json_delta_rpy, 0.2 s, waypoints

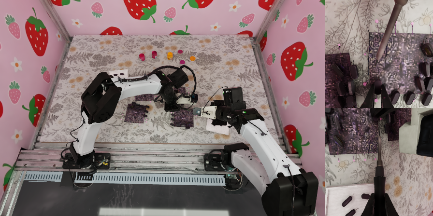R 212 -234 80, 51 27 -82, 86 -7 51, 15. L 252 -88 24, -2 -31 -95, -100 2 1, 9. Camera -168 -40 832, 46 2 -89, 2 -100 -2

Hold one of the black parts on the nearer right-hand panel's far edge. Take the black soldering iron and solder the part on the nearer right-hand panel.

{"right": {"position": {"x": -1.0, "y": -0.2, "z": 1.4}, "rotation": {"roll": 0.0, "pitch": 0.4, "yaw": 0.1}, "grip": 0.00}, "left": {"position": {"x": 1.1, "y": -4.5, "z": 3.6}, "rotation": {"roll": -0.9, "pitch": -0.4, "yaw": -0.1}, "grip": 0.00}}
